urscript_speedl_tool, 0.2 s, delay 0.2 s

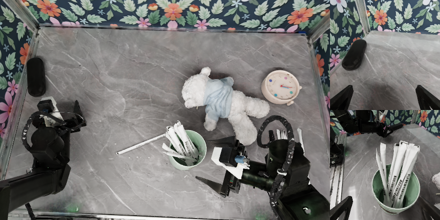R 103 567 48, -85 43 30, 35 5 93, 94. L -345 672 230, -23 29 93, 97 6 22, 96. Camera 762, -1 95 31, 100 1 0

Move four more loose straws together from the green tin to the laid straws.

speedl(in_tool([0.001, 0.000, -0.003, 0.00, 0.00, 0.00]), a=5) # right
rq_move(0) # right
speedl(in_tool([0.000, 0.000, 0.000, 0.00, 0.00, 0.00]), a=5) # left
rq_move(0) # left
